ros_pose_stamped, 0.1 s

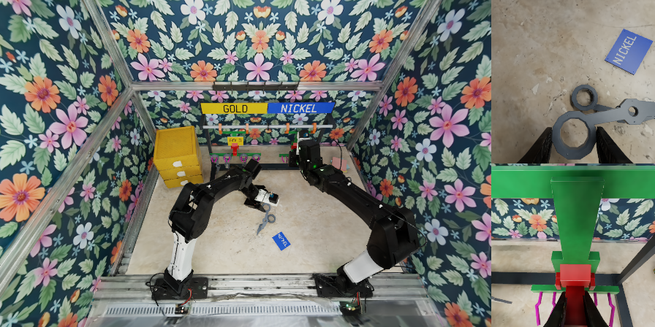R 468 -160 251, 89 3 -45, 3 -100 -1, 16. L 298 -27 81, -19 -58 -79, -88 47 -13, 39. Camera -117 68 886, 63 -1 -77, -1 -100 0
right_pose: {position: {x: 0.4676, y: -0.1596, z: 0.2508}, orientation: {x: -0.853, y: -0.008, z: -0.523, w: 0.012}}
right_gripper: {position: 0.0157}
left_pose: {position: {x: 0.2982, y: -0.0269, z: 0.0815}, orientation: {x: 0.470, y: -0.822, z: 0.214, w: 0.239}}
left_gripper: {position: 0.0394}

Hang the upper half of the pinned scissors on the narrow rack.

right_pose: {position: {x: 0.4666, y: -0.1597, z: 0.2458}, orientation: {x: -0.854, y: -0.008, z: -0.520, w: 0.012}}
right_gripper: {position: 0.0030}
left_pose: {position: {x: 0.3128, y: -0.0431, z: 0.1161}, orientation: {x: 0.460, y: -0.819, z: 0.309, w: 0.152}}
left_gripper: {position: 0.0279}
